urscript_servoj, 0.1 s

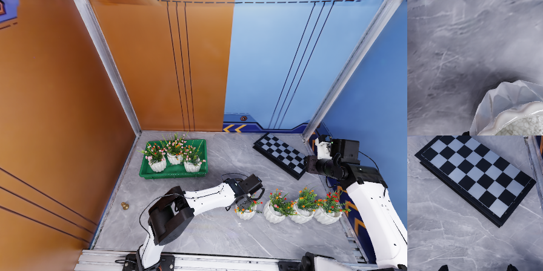R joints -8 73 73 -48 -1 -1, 346 -351 259, 66 -8 -75, -13 -99 0, 44. L joints -59 115 85 -37 -8 -5, 266 -79 73, 32 -24 -91, -76 -64 -10, 11. Camera -65 74 852, 68 4 -73, 4 -100 -1
servoj([-0.1333, 1.2815, 1.2787, -0.8426, -0.0111, -0.0115]) # right
rq_move(137) # right
servoj([-1.0241, 2.0096, 1.4842, -0.6408, -0.1456, -0.0905]) # left
rq_move(225) # left

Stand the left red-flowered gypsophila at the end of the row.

servoj([-1.0322, 2.0298, 1.4890, -0.6133, -0.1383, -0.0878]) # left
rq_move(255) # left
